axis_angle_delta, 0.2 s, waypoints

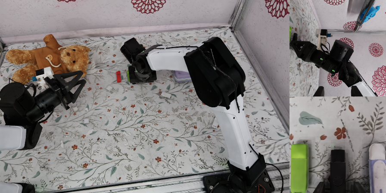R 452 -61 16, 48 0 -88, 1 -100 1, 36. L 329 144 187, 64 -77 -1, 0 0 100, 37. Camera -117 -1 691, 57 -7 -82, -12 -99 0

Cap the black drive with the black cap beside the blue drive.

right position: -0.5 0.0 4.2; rotation: 0.33 -0.94 0.03 1.0; gripper: 3.7
left position: 0.0 0.0 0.0; gripper: 3.7
